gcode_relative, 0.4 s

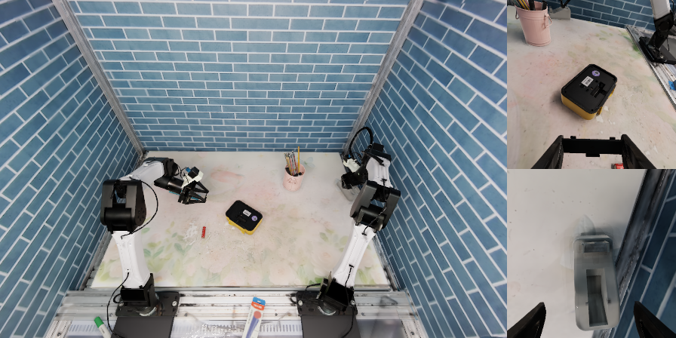R 476 -522 82, 27 -1 -96, 28 -96 9, 83. L 363 148 146, -13 -90 -42, -98 5 20, 52. Camera -135 -42 899, 65 -1 -76, -1 -100 1

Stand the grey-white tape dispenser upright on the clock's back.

T1 G91 G1 X5.2 Y-4.4 Z-30.7 A0.5 B0.2 C1.1 S83.8
T2 G91 G1 X-0.3 Y-0.1 Z1.2 A-0.1 B-0.3 C0.0 S47.1
